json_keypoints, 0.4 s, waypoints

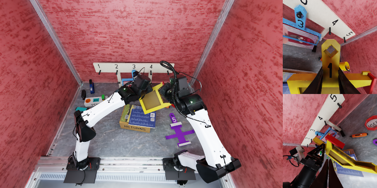R 318 -183 377, 78 26 -57, -29 -66 -69, 0. L 400 -104 319, 78 -37 -51, 0 -81 59, 34. Camera -125 -63 881, 63 0 -77, 1 -100 0
{"right": {"points": [225.3, -214.8, 446.3, 321.2, -176.7, 384.3, 315.4, -189.9, 370.5]}, "left": {"points": [306.6, -60.0, 379.9, 400.2, -125.9, 334.8, 399.9, -82.5, 303.1]}}

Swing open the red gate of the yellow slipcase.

{"right": {"points": [248.1, -223.1, 430.1, 347.1, -187.9, 371.3, 341.3, -200.8, 357.2]}, "left": {"points": [307.8, -65.0, 385.8, 407.0, -115.7, 339.9, 406.4, -100.8, 326.6]}}
